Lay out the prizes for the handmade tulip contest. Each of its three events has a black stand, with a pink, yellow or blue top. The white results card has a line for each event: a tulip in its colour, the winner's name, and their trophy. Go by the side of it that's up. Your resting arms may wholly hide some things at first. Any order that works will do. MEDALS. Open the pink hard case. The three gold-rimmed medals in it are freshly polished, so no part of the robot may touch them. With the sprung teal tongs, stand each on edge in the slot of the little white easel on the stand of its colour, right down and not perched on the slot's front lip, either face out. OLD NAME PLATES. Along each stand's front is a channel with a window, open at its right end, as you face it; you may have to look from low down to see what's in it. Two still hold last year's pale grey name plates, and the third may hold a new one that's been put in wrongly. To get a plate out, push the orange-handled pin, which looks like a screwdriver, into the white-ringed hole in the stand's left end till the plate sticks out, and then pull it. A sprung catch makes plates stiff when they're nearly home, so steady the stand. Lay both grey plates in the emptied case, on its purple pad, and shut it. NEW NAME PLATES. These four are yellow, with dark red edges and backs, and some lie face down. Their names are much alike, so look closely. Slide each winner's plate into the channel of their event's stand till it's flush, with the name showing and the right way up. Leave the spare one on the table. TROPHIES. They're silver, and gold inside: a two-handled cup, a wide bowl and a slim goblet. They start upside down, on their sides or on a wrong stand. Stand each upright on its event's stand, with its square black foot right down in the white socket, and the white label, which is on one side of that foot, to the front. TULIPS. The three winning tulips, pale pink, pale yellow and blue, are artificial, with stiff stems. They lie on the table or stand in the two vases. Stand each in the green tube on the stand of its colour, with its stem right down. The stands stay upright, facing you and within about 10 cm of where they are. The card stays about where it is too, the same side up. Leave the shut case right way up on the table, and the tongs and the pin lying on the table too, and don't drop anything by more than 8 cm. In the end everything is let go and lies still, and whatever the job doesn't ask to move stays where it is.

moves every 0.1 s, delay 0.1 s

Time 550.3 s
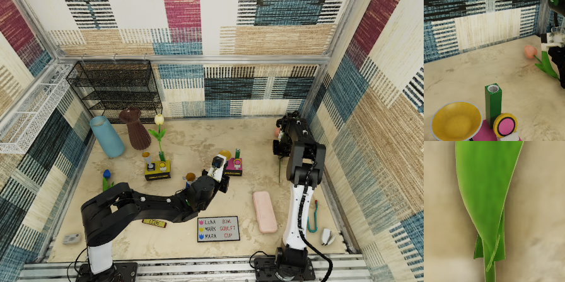C551 R583720398500600505599500484004 L514678363548517586587499452000

R500504497
R500504497
R500504497
R500504497
R501504498
R501504498
R501504499
R501504499
R501504499
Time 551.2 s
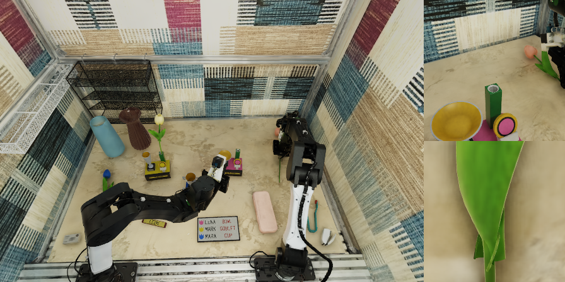C551 R583720398500600504599500484004 L514678363548517586587499452000

R501504498
R501504498
R501504498
R501504498
R501504498
R501504498
R499488498500500500496
R497472498501499501496
R488458498508497502496
R479444499515495503496
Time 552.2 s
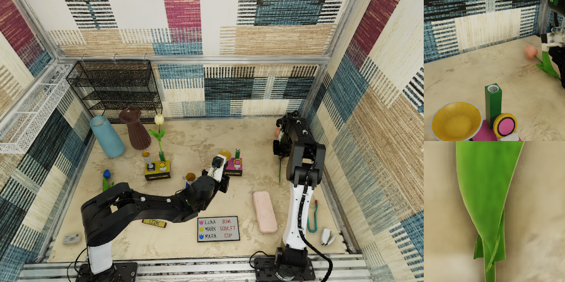C551 R583720398501600503599499484004 L514678363548517586587499452000

R471435500524494504496
R465426508532492505496
R472435519530493505496
R472438524532493506496
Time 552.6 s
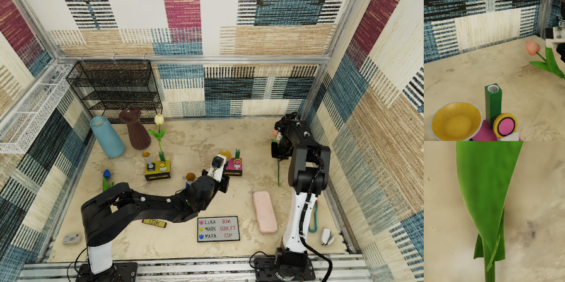C551 R577711391501599511599501488004 L514678363548517586587499452000

R471442522533493506496
R465440513534491507496
R461429516538490507496
R470433523534492507496
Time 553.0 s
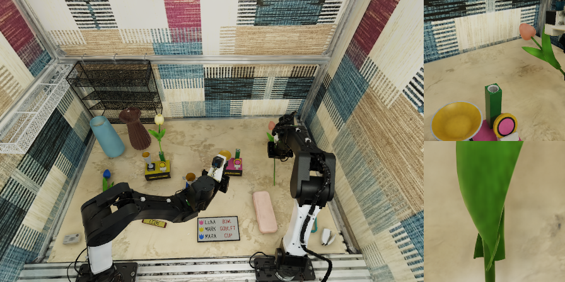C551 R570704390497596529600504494004 L514678363548517586587499452000

R470433523534493507496
R469435519534492507496
R463433512536491507496
R469435513531492507496
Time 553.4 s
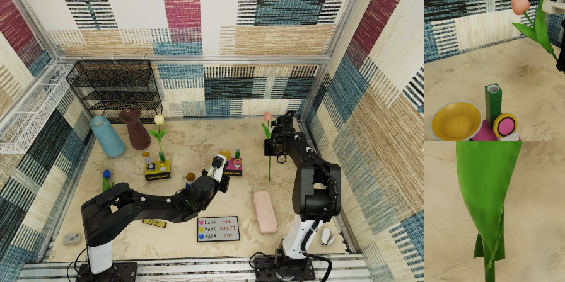C551 R564696392493587548600507501004 L514678363548517586587499452000

R469428516534492507496
R469427516536492508496
R463426509537491508496
R469432509532492508496
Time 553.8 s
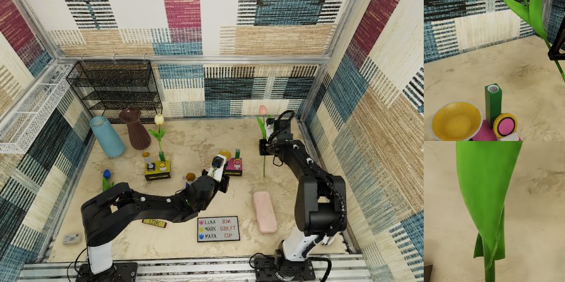C551 R556688392489576564599508508004 L514678363548517586587499452000

R469426510534492508496
R469424509535492508496
R473433505530492507496
R471426505533492507496
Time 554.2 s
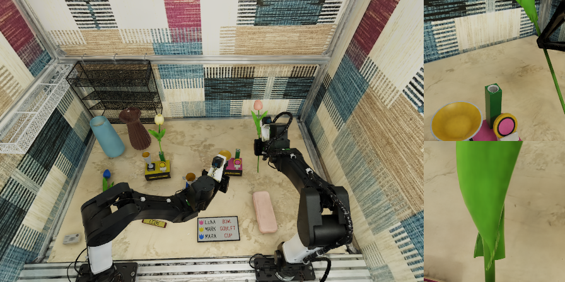C551 R549680393483563576598508515004 L514678363548517586587499452000

R470422504535492507496
R474429501531493507496
R473424500533492507496
R472419499536492508496
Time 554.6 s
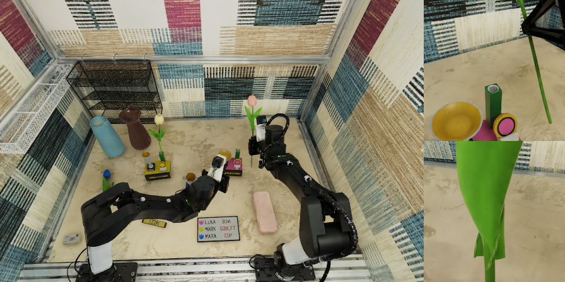C551 R542673394477549584597507522004 L514678363548517586587499452000

R476427497531493507496
R474423495533492507496
R475419494535493507496
R479426493531494507496
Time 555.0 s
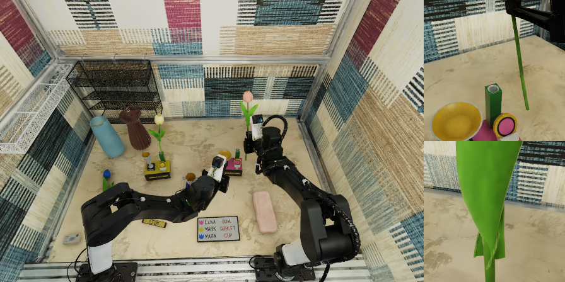C551 R536666394471533590596506528004 L514678363548517586587499452000

R480427492530494506496
R483428491530494506496
R487439490527495506496
R490451490522496505496
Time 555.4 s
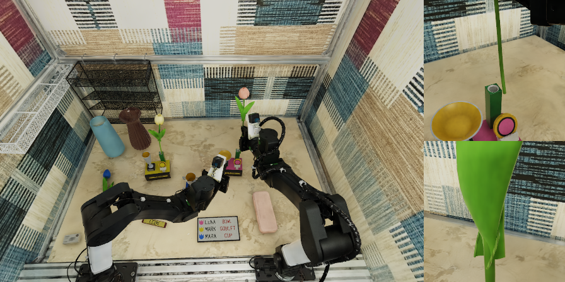C551 R530658395467516593594503533004 L514678363548517586587499452000

R494460491519497504496
R494464492517497504496
R494469492515496503496
R494471492514496503496
